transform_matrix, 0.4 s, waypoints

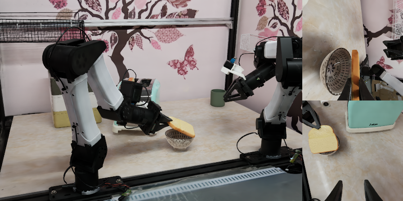R 180 -242 168, 41 67 -62, 85 -53 -1, 37. L 170 -4 107, 23 -90 -36, -15 -40 90, 10. Camera -784 407 488, 90 -33 -28, -34 -94 0
right matrix: 0.330 0.850 0.411 0.180 0.525 -0.527 0.669 -0.242 0.785 -0.005 -0.620 0.168; gripper: 0.037
left matrix: 0.961 -0.154 0.229 0.170 0.152 -0.398 -0.905 -0.004 0.231 0.904 -0.359 0.107; gripper: 0.010

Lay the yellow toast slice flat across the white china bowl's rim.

right matrix: 0.329 0.850 0.411 0.180 0.523 -0.526 0.670 -0.242 0.786 -0.005 -0.618 0.168; gripper: 0.038
left matrix: 0.961 -0.150 0.234 0.171 0.158 -0.401 -0.902 -0.003 0.229 0.904 -0.362 0.106; gripper: 0.026
